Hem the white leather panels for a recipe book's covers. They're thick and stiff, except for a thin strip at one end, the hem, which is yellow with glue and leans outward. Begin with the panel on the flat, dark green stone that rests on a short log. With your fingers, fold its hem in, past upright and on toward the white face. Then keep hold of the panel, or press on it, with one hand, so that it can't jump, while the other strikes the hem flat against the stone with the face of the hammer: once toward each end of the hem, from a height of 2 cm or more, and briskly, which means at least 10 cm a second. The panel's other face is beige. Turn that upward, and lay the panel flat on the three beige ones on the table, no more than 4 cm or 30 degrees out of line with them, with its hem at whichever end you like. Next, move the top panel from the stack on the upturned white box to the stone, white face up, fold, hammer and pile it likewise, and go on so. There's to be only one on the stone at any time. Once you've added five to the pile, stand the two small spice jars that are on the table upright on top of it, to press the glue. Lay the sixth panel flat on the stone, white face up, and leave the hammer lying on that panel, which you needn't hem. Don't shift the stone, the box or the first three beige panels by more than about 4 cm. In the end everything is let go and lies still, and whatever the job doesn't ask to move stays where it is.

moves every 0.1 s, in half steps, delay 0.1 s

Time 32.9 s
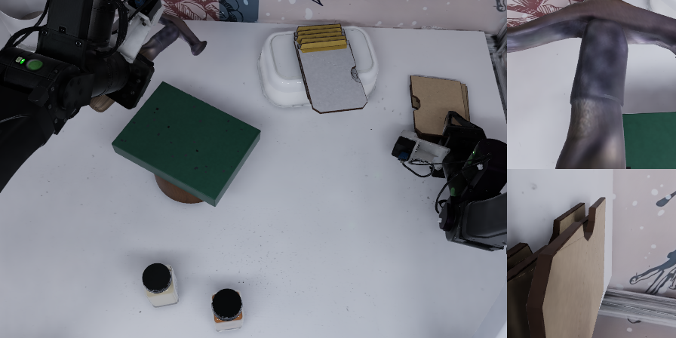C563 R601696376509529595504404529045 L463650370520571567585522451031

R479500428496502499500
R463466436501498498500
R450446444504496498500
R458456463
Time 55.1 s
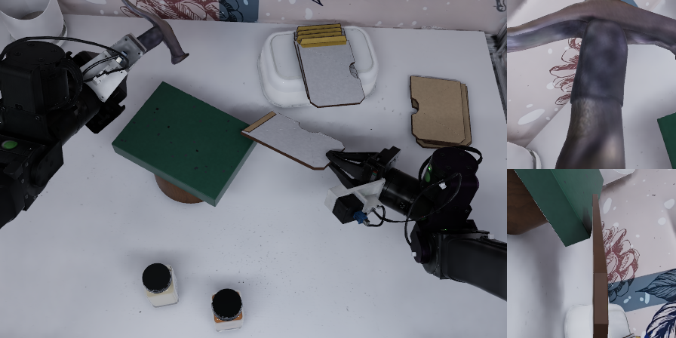C563 R537674345421519559512411545005 L454648369526542587567557452031

R586398572540548501496 L517480501493496492490
R582396571541546499496 L516478502496498495490
R576394569545544497496 L511478499
R573392569545544497496 L511478499
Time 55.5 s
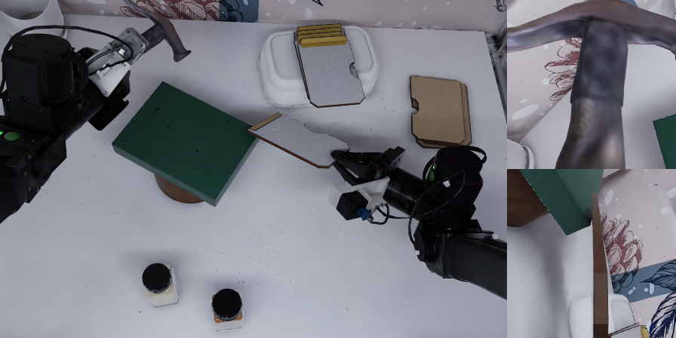C563 R539675346423521560514413548005 L455648369525545586569554452031

R573392569546544495496 L511476499
R573392569548544497496 L513474500504502495490
R564390565548538497496 L512476501504502495490
R553390556547532498496 L512484501498498493490
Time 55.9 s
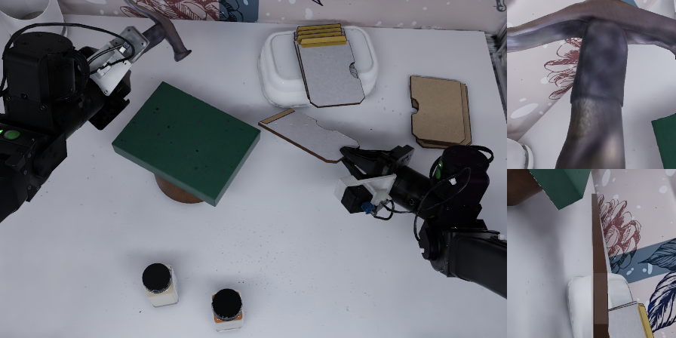C563 R544675349428522566517413547005 L456647369524546585569553452031

R547404547541526499496 L510492503491496493490
R543426536536522500496 L512500504486494495490
R537440531528518499496 L508508503485494496490
R532442527528516499496 L504516501485492496490
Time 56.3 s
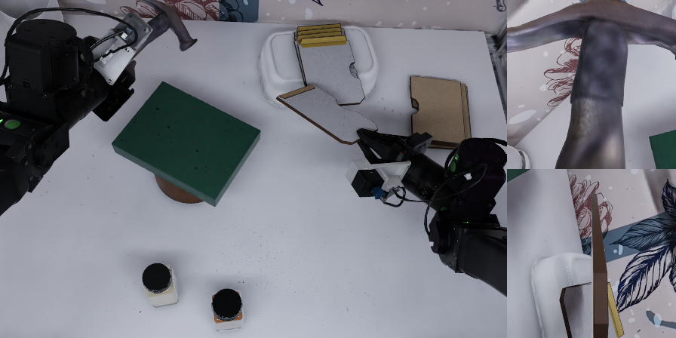C563 R550669353434518573521411541005 L458644370525546585572550451031

R532442527528516499496 L503518500482492497490
R532442527527516498496 L502516501484492498490
R529444525527514498496 L502512501487494497490
R522442524528512496496 L498510499491496498490
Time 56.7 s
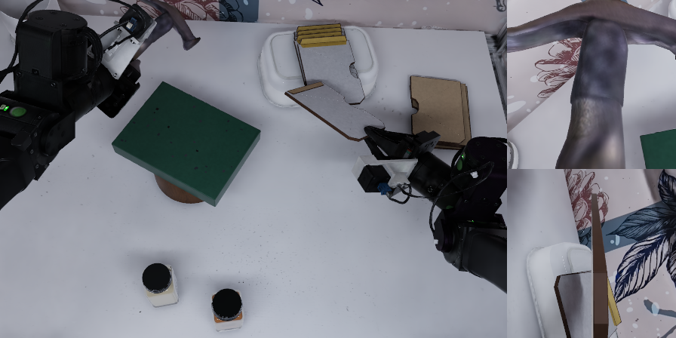C563 R552668353436519575522412541005 L459645371524551583574545451031

R517444521528510496496 L498512496494498501490
R514446521530510498496 L498510499
R515446519530510498496 L498508499
R515446519531510496496 L498508499
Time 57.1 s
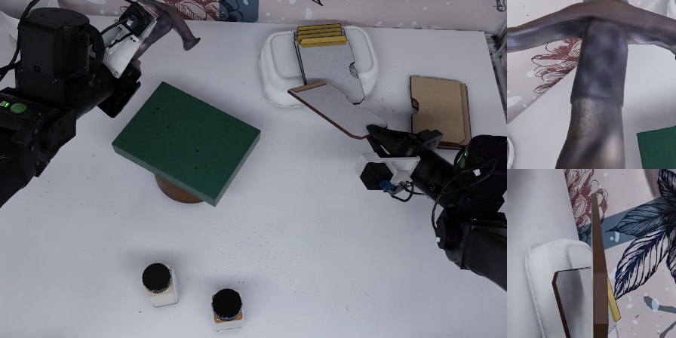C563 R553668354437519575523412542005 L459645371523553581576543450031

R514446518531508496496 L500506500
R509450515528506496496 L500504500
R506454512525504497496 L500504500
R503460510521502499496
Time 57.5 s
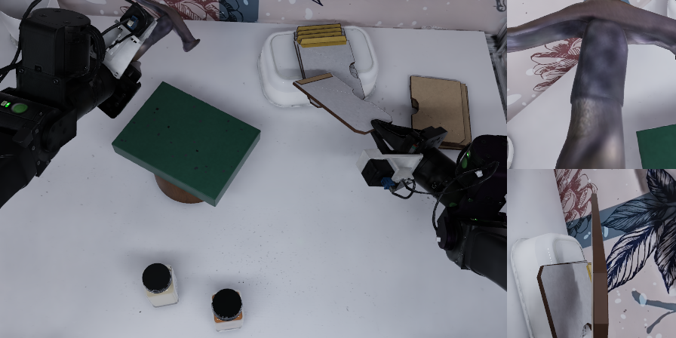C563 R555666356440516578524410537005 L459646371523554581575543450031

R501466506517500498496
R499474504514500498496
R499484502508500499496
R497492500
